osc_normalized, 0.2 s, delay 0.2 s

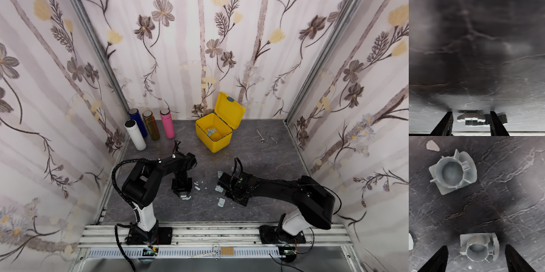R 172 -113 23, 19 -8 -98, -44 -90 -1, 65. L 188 165 16, -34 -2 -94, 7 -100 0, 41. Camera -131 62 897, 63 -1 -77, -1 -100 1

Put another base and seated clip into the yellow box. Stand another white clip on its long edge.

[0.005, 0.003, 0.001, 0.000, 0.000, 0.000, -0.31, 0.000, 0.000, 0.000, 0.000, 0.000, 0.000, 0.18]
